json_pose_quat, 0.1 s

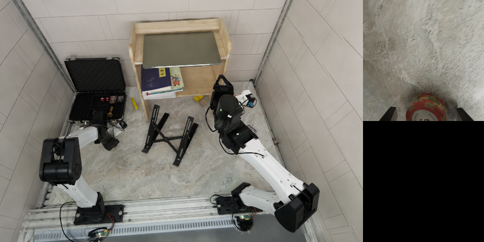R 350 -219 413, 99 -13 3, -3 -2 100, 52. L 354 294 25, 34 0 -94, -76 -60 -27, 56. Camera -182 -38 956, 56 -4 -83, -7 -100 0
{"right": {"position": [0.350, -0.219, 0.413], "rotation": [0.533, 0.528, 0.455, 0.480], "gripper": 0.052}, "left": {"position": [0.354, 0.294, 0.025], "rotation": [0.076, -0.880, 0.443, -0.153], "gripper": 0.056}}

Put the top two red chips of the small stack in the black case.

{"right": {"rotation": [0.534, 0.527, 0.456, 0.479]}, "left": {"position": [0.353, 0.295, 0.017], "rotation": [0.072, -0.883, 0.441, -0.142]}}
